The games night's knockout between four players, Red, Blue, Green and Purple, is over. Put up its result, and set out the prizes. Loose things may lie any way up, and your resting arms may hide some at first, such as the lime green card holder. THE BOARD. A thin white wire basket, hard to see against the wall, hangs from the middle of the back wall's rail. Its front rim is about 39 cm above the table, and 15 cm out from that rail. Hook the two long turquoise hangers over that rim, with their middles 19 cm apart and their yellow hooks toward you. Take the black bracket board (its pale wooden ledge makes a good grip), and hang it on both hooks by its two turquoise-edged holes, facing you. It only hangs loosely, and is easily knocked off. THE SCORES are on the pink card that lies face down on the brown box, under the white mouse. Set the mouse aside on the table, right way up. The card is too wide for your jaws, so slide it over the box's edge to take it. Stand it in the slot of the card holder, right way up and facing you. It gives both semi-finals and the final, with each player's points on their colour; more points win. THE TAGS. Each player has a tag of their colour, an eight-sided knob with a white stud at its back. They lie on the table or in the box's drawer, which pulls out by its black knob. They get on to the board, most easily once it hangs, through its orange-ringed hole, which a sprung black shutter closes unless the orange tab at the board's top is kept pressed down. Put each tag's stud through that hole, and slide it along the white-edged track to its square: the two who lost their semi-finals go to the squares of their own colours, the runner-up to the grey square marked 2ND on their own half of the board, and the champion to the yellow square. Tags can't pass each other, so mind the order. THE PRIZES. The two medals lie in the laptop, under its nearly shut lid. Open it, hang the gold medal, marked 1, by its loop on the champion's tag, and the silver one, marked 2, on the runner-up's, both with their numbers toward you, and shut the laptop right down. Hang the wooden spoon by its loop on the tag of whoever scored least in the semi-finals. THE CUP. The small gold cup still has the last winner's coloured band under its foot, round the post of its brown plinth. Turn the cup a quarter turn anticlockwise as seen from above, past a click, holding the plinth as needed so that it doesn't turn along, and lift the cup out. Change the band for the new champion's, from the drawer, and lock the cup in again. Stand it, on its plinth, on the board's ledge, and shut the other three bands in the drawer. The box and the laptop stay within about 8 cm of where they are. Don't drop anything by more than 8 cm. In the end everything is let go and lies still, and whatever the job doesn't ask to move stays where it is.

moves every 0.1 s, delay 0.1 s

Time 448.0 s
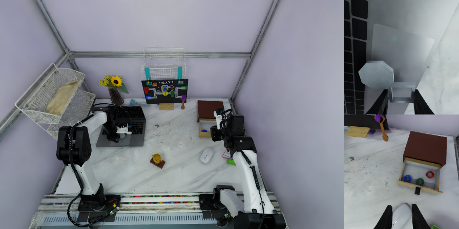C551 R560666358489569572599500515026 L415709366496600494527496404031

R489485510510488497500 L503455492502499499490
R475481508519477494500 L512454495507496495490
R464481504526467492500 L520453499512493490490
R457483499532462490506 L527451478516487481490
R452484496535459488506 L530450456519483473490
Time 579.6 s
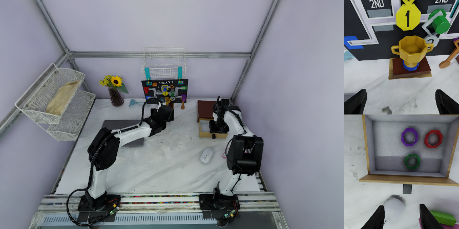C551 R571700371503600510600498493047 L485679399504548588600502495090

R505518489487503498500 L446488457491507500500
R503509488491502499500 L442491459490507502500
R502502489494502499500 L443496457488508503500
R502501490494502499500 L445499455487510504500
R502501490494501499500 L447501453487511504500
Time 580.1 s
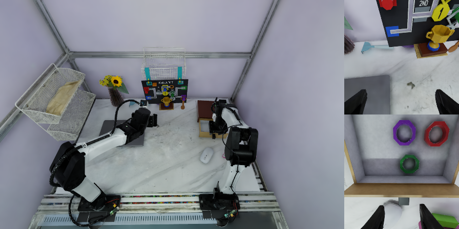C551 R572704370504600503600496491047 L461672383509555583599500489090

R502501490494501499500 L447503451486511504500
R501503491495501500500 L449504450486512504500
R501503493496501500500 L450505449485513504500
R500502496 L449504451486512503500
R500502498 L449502453488510502500
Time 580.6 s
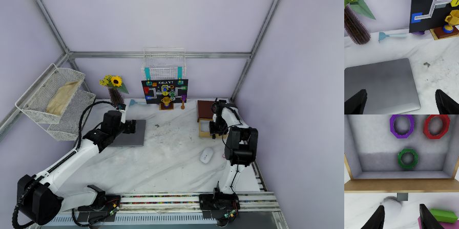C551 R572704368504600498599495490047 L436666368513563577598501482090

L457503459489509502500
L464504463490508501500
L474504472491506501500
L477500479494503500500
L490497486497504499500
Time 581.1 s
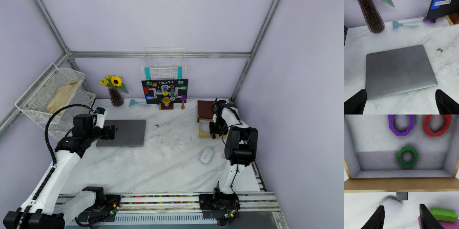C551 R572704368504600497599495490047 L417665359512568572598502482090

L499494490499504499500
L506494493500504498500
L506494495500503498500
L505493496500503499500
L504493496
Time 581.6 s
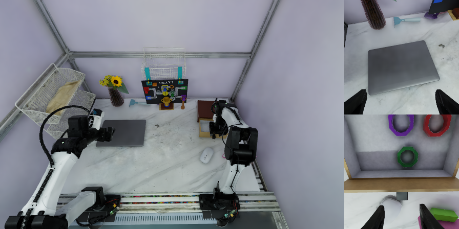C551 R572704368504600497599495490047 L415665356513570570598501481090

L503494497
L502497498
hold
hold
hold
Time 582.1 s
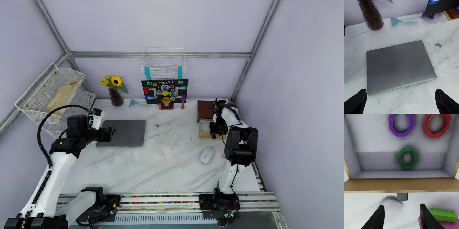C551 R572704368504600498599495490047 L416664356515570570598501479090

hold
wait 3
R500507499
R500513499
R500516499
R500513499
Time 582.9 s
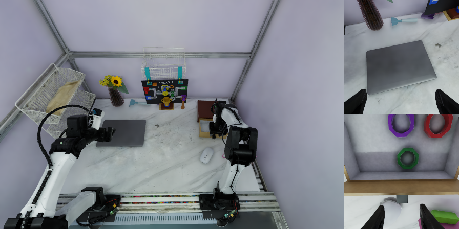C551 R572707368504600497599495490047 L416664356515570570598501479090

R500510501
R500509501
R500510500
R500511500
R500511500
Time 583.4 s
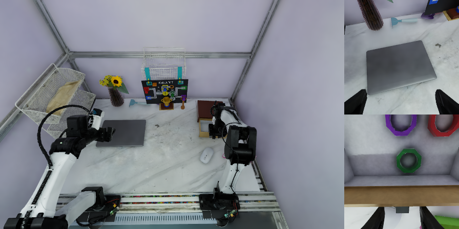C551 R572710368504600498599495490047 L416664356515570570598501479090

R500510500
R500507500
R500504499
R500502499
R500502499
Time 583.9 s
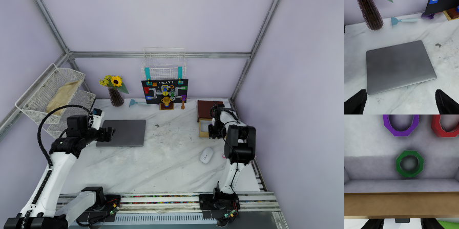C551 R572712368504600498599495490047 L416664356515570570598501479090

R500502498
R500501498
R500501498
hold
R500500500500500500460
